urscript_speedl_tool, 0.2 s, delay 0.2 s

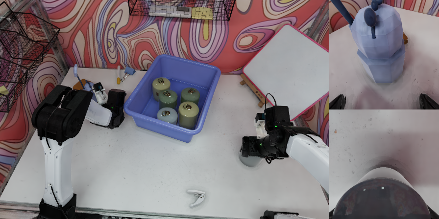R 324 670 367, 2 93 36, 100 0 -7, 80. L -291 711 622, -60 41 69, 78 10 62, 84. Camera 736, 0 77 64, 100 0 0

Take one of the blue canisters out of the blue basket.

speedl(in_tool([0.000, 0.000, 0.000, 0.00, 0.00, 0.00]), a=5) # right
rq_move(71) # right
speedl(in_tool([-0.013, 0.001, 0.006, 0.00, 0.01, -0.02]), a=5) # left
rq_move(26) # left
